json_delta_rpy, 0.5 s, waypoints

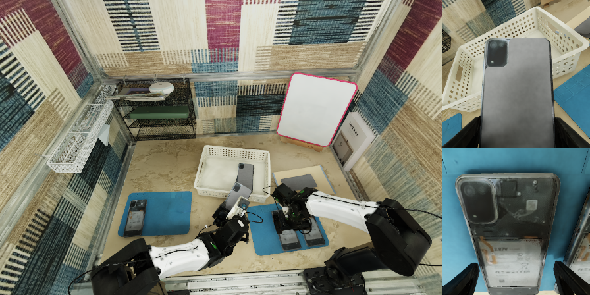R 182 -203 27, -2 -1 -100, -1 -100 1, 86. L 255 14 125, 83 -30 -46, -48 -80 -35, 76. Camera -72 88 879, 65 -7 -76, -14 -99 -2

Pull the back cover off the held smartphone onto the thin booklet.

{"right": {"position": {"x": 54.1, "y": 12.3, "z": 116.6}, "rotation": {"roll": 8.9, "pitch": 0.1, "yaw": -11.0}, "grip": 0.99}, "left": {"position": {"x": 0.1, "y": 0.2, "z": 0.1}, "rotation": {"roll": 0.0, "pitch": -0.1, "yaw": 0.1}, "grip": 0.65}}
